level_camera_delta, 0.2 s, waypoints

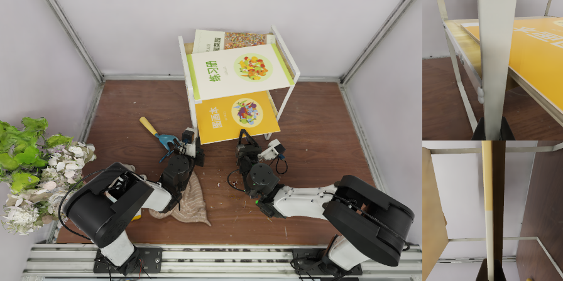R 108 602 351, -10 1 99, 1 100 -1, 4. L -43 668 370, 29 16 94, 96 -1 -29, 11. Camera 769, 1 88 47, 100 -1 0

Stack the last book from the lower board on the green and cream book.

R509489465500500498496 L501502503500500501494
